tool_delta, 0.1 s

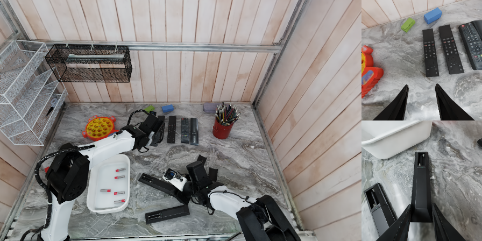R -5 839 320, -66 71 26, 42 5 91, 40. L -122 790 557, -1 78 63, 98 13 -14, 53. Camera 879, 3 77 64, 100 -3 0

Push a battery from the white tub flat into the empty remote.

R529517507479509511488 L470493465494489521501
